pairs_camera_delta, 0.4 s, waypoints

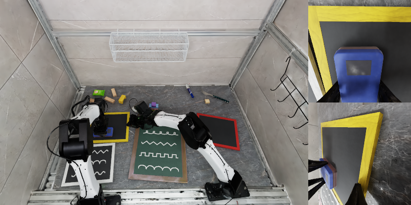R -160 138 1008, -74 31 59, 67 33 67, 0. L -305 173 967, -10 61 79, -6 -79 61, 52. Camera 898, 1 -62 -78

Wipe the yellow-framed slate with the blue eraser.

R: position x=+0 y=-17 z=-23 rotation rx=+1.9 ry=-0.6 rz=+1.1 | L: position x=-13 y=-21 z=-32 rotation rx=+5.1 ry=-3.9 rz=+3.6 grip=-14
